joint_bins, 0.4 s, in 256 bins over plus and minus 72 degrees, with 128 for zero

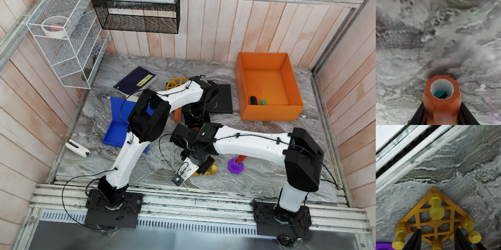R joints 69 102 76 -56 1 -77, 133 25 88, 6 13 -99, 58 80 14, 38. L joints -38 135 111 -73 9 -48, 317 22 23, -19 -2 -98, 18 -98 -1, 29. Camera -186 33 894, 52 3 -85, 7 -100 1

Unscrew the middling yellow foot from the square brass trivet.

128 128 128 128 128 128 103 128 128 128 128 128 128 53
